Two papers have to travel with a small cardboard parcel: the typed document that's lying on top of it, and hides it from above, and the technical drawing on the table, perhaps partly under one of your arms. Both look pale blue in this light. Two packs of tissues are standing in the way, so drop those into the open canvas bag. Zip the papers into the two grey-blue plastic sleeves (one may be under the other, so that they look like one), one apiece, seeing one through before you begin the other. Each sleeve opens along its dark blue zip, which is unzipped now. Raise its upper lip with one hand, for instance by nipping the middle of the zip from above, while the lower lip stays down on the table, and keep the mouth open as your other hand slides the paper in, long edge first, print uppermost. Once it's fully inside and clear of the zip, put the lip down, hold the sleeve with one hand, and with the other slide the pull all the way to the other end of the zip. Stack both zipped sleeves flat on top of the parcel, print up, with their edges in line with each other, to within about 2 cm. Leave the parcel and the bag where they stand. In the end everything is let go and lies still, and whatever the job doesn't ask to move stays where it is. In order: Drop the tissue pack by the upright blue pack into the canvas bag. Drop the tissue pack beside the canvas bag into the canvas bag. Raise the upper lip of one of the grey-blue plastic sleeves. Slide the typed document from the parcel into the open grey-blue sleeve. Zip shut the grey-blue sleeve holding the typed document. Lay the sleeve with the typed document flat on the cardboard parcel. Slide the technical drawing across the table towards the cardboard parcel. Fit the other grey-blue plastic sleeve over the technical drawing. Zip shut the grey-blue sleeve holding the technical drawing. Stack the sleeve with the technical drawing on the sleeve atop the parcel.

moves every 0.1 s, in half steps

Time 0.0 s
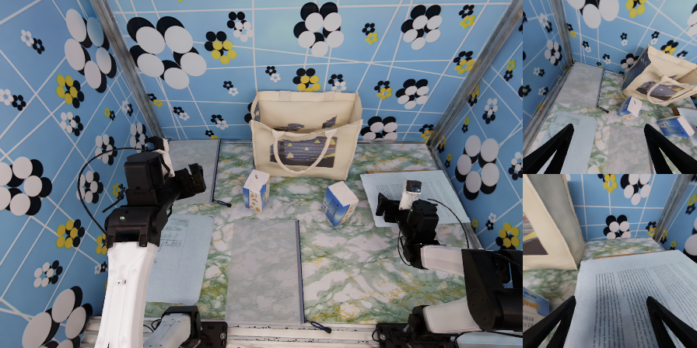C552 R602694377509535593599504489093 L446638360507553584597476507093

R487482489495492498500 L518522508496508505500
R474466478489486497500 L538544518493518508500
R463446471484478495500 L553564525491524512500
R471456482488482495500 L536548523495518512500
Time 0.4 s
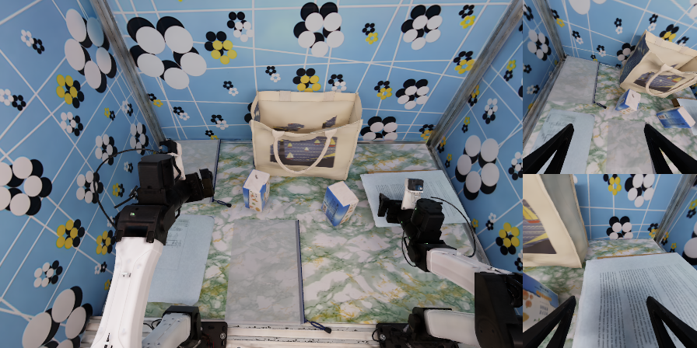C552 R600688374506536593600503493093 L452646361513559580598478500093

R463468480481480495500 L535540526499518514500
R457484469474478494500 L539534528502520515500
R451468463472474495500 L549548534498526517500
R464466472482480496500 L538538527499520514500
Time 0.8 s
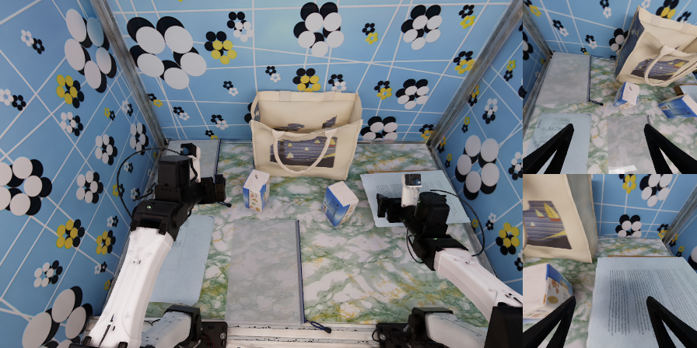C552 R596683371499544590600500501093 L458652364518562576598482492093

R462474473479478496500 L536538528499520514500
R454488468475476496500 L541540527501522513500
R445478467474474494500 L553552532499526514500
R456472475485480497500 L538542527498520513500
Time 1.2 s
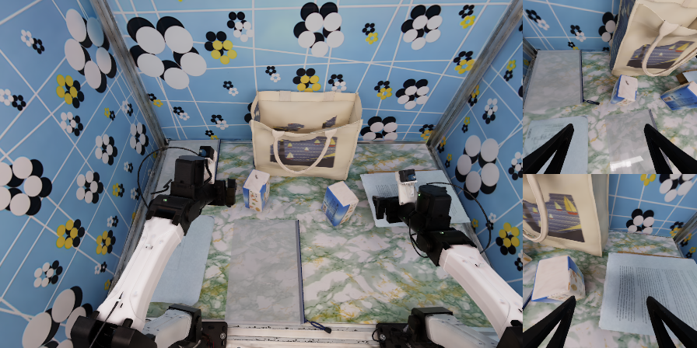C552 R590679368491553585599499511093 L465661367522567571598488482093

R458480478484480495500 L540540526500522512500
R458494478481478495500 L544538528501524513500
R449492479479474496500 L557554532499528514500
R460490486486480496500 L542544525498522513500
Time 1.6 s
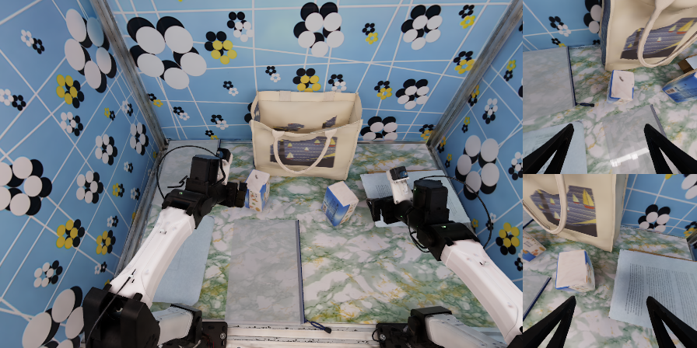C552 R584677365484559579598498521093 L471668371525571566595493471093

R458498487485480497500 L541544523498522513500
R454502487484480495500 L539538524500522512500
R451500491484478495500 L545542527500524512500
R454496492487480498500 L543538524499522510500
